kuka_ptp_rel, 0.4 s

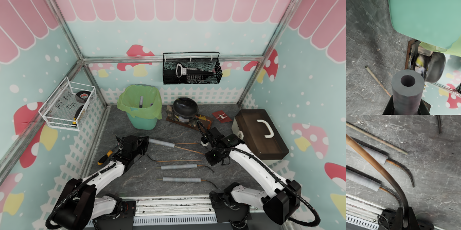R joints 25 67 60 -75 1 2, 179 -219 146, 11 4 -99, 39 -92 1, 5. L joints -25 75 31 15 4 -94, 342 138 129, 77 -42 -49, 48 -14 87, 20. Camera -108 29 908, 63 -6 -77, -8 -100 2

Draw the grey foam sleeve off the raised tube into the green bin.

R: PTP_REL {A1 -8.06, A2 -2.71, A3 -1.59, A4 -1.79, A5 -0.64, A6 -8.43}
R: GRIP(0.0)
L: PTP_REL {A1 20.33, A2 2.78, A3 4.73, A4 -5.38, A5 16.54, A6 12.00}
L: GRIP(7.5)
